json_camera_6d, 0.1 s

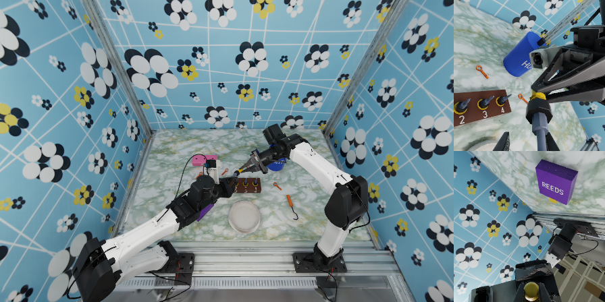R 65 76 760, -84 46 29, 48 88 1, 11. L 24 114 739, 66 -32 68, 67 -16 -72, 30. Camera 884, -1 -62 -78
{"right": {"position": [0.065, 0.076, 0.760], "rotation": [0.250, -0.148, 0.957, 0.481, 0.877, 0.010], "gripper": 0.011}, "left": {"position": [0.024, 0.114, 0.739], "rotation": [-0.340, -0.933, -0.116, 0.673, -0.155, -0.723], "gripper": 0.030}}

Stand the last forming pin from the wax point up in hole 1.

{"right": {"position": [0.065, 0.076, 0.760], "rotation": [0.251, -0.149, 0.956, 0.481, 0.876, 0.010], "gripper": 0.000}, "left": {"position": [0.027, 0.100, 0.732], "rotation": [-0.363, -0.922, -0.135, 0.659, -0.152, -0.737], "gripper": 0.030}}
